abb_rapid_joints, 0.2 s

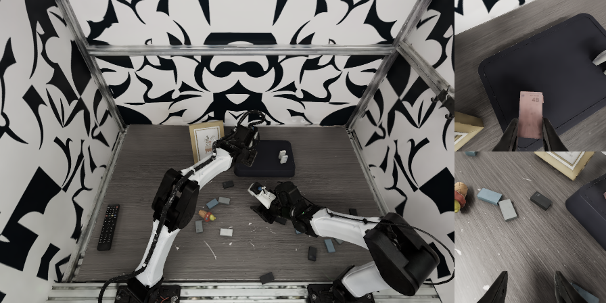R joints 36 86 35 10 -10 -17, 296 -58 70, 51 57 -65, 81 -58 12, 46. L joints -33 131 110 -27 -4 -4, 499 -30 101, 56 -32 -77, -49 -87 0, 23. Camera -112 65 900, 62 -1 -79, -1 -100 1
T_ROB_R: MoveAbsJ [35.6,86.5,35.2,10.2,-10.0,-17.0], vmax, fine, tool0;
T_ROB_R: g_MoveTo 46.4;
T_ROB_L: MoveAbsJ [-33.0,131.0,110.4,-27.4,-3.9,-3.7], vmax, fine, tool0;
T_ROB_L: g_MoveTo 23.4;

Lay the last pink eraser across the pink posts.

T_ROB_R: MoveAbsJ [40.5,86.8,40.9,0.4,-12.0,-20.2], vmax, fine, tool0;
T_ROB_R: g_MoveTo 46.3;
T_ROB_L: g_MoveTo 13.2;
